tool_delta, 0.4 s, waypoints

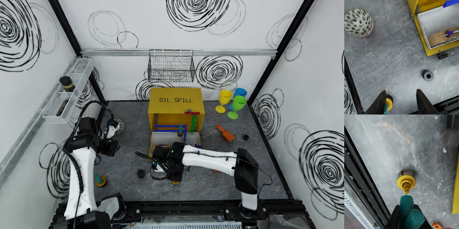R 28 796 261, 2 100 -2, 21 1 98, 21. L -268 670 355, 15 89 44, 95 0 -33, 42. Camera 901, 1 77 64, 100 -1 0

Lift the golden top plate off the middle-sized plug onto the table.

R368571449489522544488 L474643559493497514499
